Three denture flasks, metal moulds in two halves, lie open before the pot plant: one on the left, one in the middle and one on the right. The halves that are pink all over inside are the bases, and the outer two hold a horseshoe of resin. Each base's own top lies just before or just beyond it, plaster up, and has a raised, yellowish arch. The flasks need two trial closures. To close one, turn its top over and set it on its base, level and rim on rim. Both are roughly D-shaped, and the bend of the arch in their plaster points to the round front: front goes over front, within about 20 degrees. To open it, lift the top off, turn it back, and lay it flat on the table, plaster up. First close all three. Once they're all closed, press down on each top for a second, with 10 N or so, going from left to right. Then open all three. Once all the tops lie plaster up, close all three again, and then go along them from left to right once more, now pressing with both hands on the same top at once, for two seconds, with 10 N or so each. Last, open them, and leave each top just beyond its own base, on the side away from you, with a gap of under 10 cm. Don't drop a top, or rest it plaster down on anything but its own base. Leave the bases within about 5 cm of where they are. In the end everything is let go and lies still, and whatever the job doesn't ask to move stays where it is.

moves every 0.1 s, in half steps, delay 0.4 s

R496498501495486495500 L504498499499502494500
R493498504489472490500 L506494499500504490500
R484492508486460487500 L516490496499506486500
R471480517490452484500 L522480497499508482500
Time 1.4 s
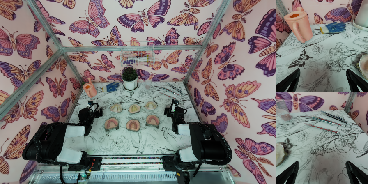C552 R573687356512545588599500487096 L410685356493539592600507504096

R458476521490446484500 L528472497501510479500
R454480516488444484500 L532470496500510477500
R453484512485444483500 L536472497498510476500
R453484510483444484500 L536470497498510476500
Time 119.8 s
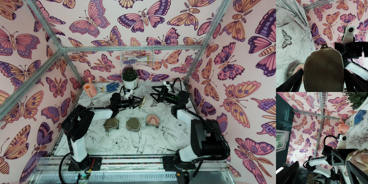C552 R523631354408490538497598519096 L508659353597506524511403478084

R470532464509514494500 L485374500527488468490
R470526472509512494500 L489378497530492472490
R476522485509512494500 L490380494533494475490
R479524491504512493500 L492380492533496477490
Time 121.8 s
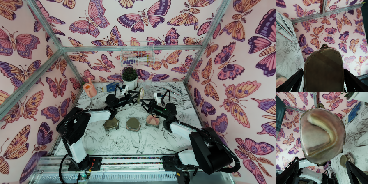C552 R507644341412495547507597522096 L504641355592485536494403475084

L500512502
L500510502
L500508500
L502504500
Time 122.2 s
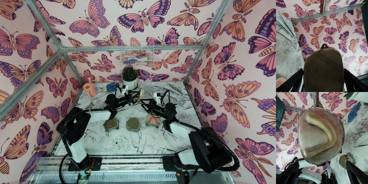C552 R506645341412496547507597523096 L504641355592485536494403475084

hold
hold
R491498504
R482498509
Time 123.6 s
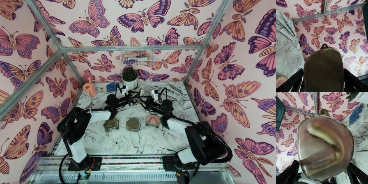C552 R503643346412495547507597523096 L504643355592486536494403476084

R510498514
R508498516
R509498512
R507500504
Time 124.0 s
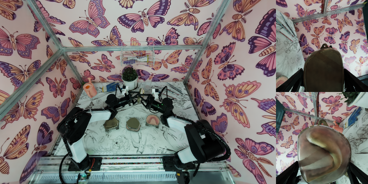C552 R504643350413495549507597523096 L504643355592486536494403476084

R504500501
R504500499
R504500499
R504502499
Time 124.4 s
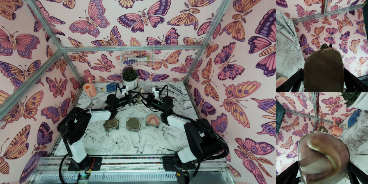C552 R505642352413495549508597523096 L504643356592486536494403476084

R504500499
hold
hold
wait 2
R500500500500500500465
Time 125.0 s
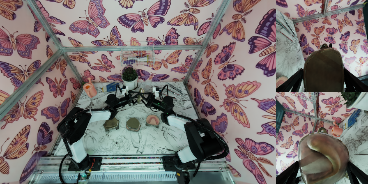C552 R505642352413495549508597523096 L504643356592486536495403476084

R500500500500500500465
R500496500502500501473
R500496500502500501473
R500496500502500501473
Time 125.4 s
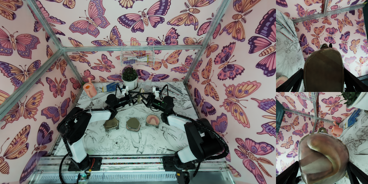C552 R505643352413496548508597522092 L504643355592486536494403476084

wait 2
L496502501500498500514
L495502503500498500513
R516498496501500498490 L491502504500498500511
R531492490500500494490 L489506505
R545496491497500480490 L483506506
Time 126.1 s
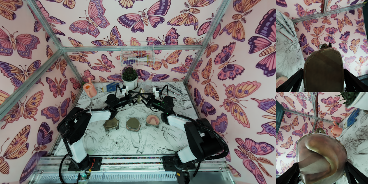C552 R505643352413496548508597522089 L504642355592486536494403476084

R553498491495502464490 L479506507
R550502494495500456490 L475510506
R543496498498496451490 L474516504493500504500
R536504503498492449490 L471520501491502506500
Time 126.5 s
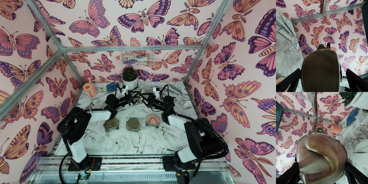C552 R507644352412499547509598520089 L504642355592484536494404474095

R536516503495492448490 L467522498491504506500
R533528502493490446490 L461524493489506507500
R531540507492492444490 L456526488489506507500
R527554510490492445490 L454530483489506507500
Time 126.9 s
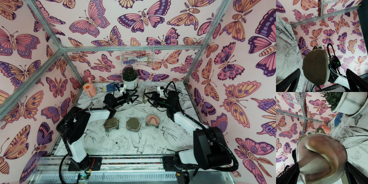C552 R516646354415519550529595513089 L501640358591482537493405471095

R525562510488494443490 L455534478488506509500
R523560509488494445490 L455534476488508509500
R521554511490494445490 L454534474487508507500
R519552510493492446490 L454534472489508507500
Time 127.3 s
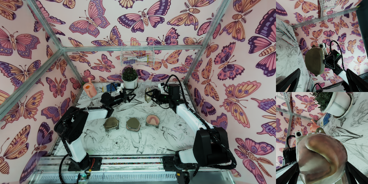C552 R521649358422541547551586510089 L495640359591482537493405470095

R515552509493492446490 L455538470487508507500
R514556507493492446490 L457536469487508507500
R515556509491494447490 L459532469489508507500
R514558507491494447490 L459532467489506507500
